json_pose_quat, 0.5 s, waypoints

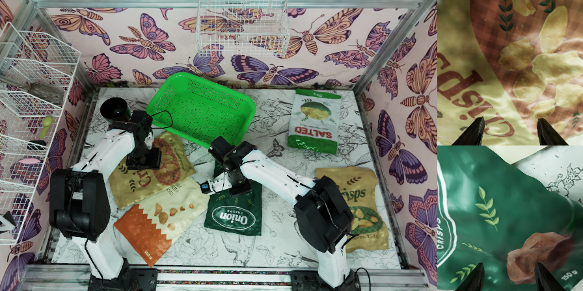R 292 -37 47, 0 -1 -100, 95 31 0, 54. L 359 267 49, -1 0 -100, 1 -100 0, 54. Camera 19 14 897, 45 1 -89, 1 -100 0
{"right": {"position": [0.292, -0.037, 0.047], "rotation": [0.002, 0.589, 0.808, -0.002], "gripper": 0.054}, "left": {"position": [0.359, 0.267, 0.049], "rotation": [0.000, -1.000, -0.004, 0.006], "gripper": 0.054}}

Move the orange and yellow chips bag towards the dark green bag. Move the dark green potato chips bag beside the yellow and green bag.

{"right": {"position": [0.290, -0.039, 0.025], "rotation": [-0.002, 0.590, 0.807, -0.004]}, "left": {"position": [0.353, 0.269, 0.025], "rotation": [0.000, -1.000, -0.005, 0.015]}}
